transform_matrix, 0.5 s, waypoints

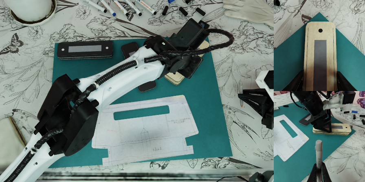R 248 -319 108, 57 68 -47, 77 -64 1, 8. L 404 -202 33, 42 -39 -82, -68 -73 0, 55. Camera 23 -24 712, 39 -3 -92, -7 -100 0
right matrix: 0.293 0.768 0.570 0.248 0.364 -0.640 0.676 -0.319 0.884 0.009 -0.467 0.108; gripper: 0.008
left matrix: 0.599 -0.682 0.419 0.404 -0.557 -0.731 -0.394 -0.202 0.575 0.003 -0.818 0.033; gripper: 0.055

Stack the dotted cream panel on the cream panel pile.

right matrix: 0.292 0.768 0.570 0.248 0.364 -0.641 0.676 -0.319 0.884 0.010 -0.467 0.108; gripper: 0.000
left matrix: 0.599 -0.684 0.417 0.403 -0.560 -0.729 -0.394 -0.200 0.573 0.003 -0.819 0.032; gripper: 0.045
